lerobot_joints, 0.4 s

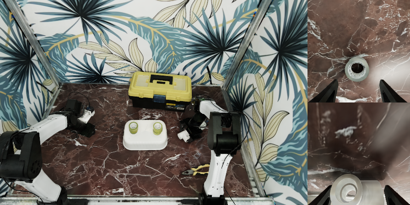R joints -1 118 82 -62 -18 61, 345 -257 23, -16 31 -94, -89 -45 0, 78. L joints -3 95 58 -34 6 16, 354 271 50, 30 -11 -95, -34 -94 0, 69. Camera -115 -58 883, 62 -2 -78, 0 -100 3
{"right_j1.pos": -1.1, "right_j2.pos": 118.3, "right_j3.pos": 82.5, "right_j4.pos": -62.4, "right_j5.pos": -17.8, "right_j6.pos": 61.1, "right_grip.pos": 86, "left_j1.pos": -2.6, "left_j2.pos": 95.5, "left_j3.pos": 58.3, "left_j4.pos": -33.7, "left_j5.pos": 5.5, "left_j6.pos": 16.2, "left_grip.pos": 77}

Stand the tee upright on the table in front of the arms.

{"right_j1.pos": -0.7, "right_j2.pos": 118.2, "right_j3.pos": 81.4, "right_j4.pos": -61.4, "right_j5.pos": -17.8, "right_j6.pos": 61.4, "right_grip.pos": 86, "left_j1.pos": -2.6, "left_j2.pos": 95.5, "left_j3.pos": 58.3, "left_j4.pos": -33.7, "left_j5.pos": 5.5, "left_j6.pos": 16.2, "left_grip.pos": 78}
